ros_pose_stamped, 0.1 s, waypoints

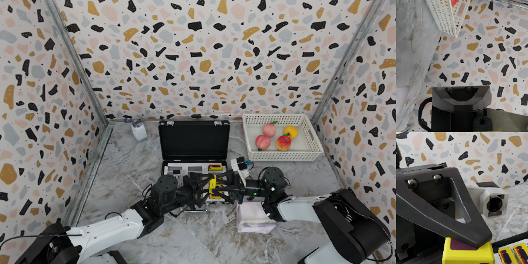R 245 -13 200, 8 100 2, 94 -7 -33, 59. L 249 10 197, 53 -82 -23, 35 -4 94, 60. Camera -126 47 873, 67 0 -74, 1 -100 0
right_pose: {position: {x: 0.2446, y: -0.0128, z: 0.2001}, orientation: {x: -0.588, y: -0.381, z: -0.436, w: 0.565}}
right_gripper: {position: 0.0591}
left_pose: {position: {x: 0.2490, y: 0.0100, z: 0.1966}, orientation: {x: 0.715, y: 0.324, z: 0.091, w: 0.613}}
left_gripper: {position: 0.0598}

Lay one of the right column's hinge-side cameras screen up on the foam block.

right_pose: {position: {x: 0.2464, y: -0.0125, z: 0.2001}, orientation: {x: -0.591, y: -0.375, z: -0.437, w: 0.564}}
right_gripper: {position: 0.0602}
left_pose: {position: {x: 0.2486, y: 0.0092, z: 0.1963}, orientation: {x: 0.714, y: 0.323, z: 0.092, w: 0.615}}
left_gripper: {position: 0.0465}
